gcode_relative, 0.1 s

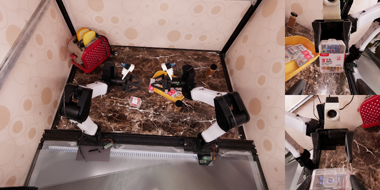R 283 -10 209, -1 100 -8, 85 -4 -53, 49. L 277 69 191, -7 -100 -6, -86 3 51, 71. Camera -185 45 917, 48 0 -88, 5 -100 2

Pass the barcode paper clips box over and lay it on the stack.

T1 G91 G1 X0.0 Y0.0 Z0.0 A0.0 B0.0 C0.0 S34.1
T2 G91 G1 X0.0 Y0.0 Z0.0 A0.0 B0.0 C0.0 S72.2
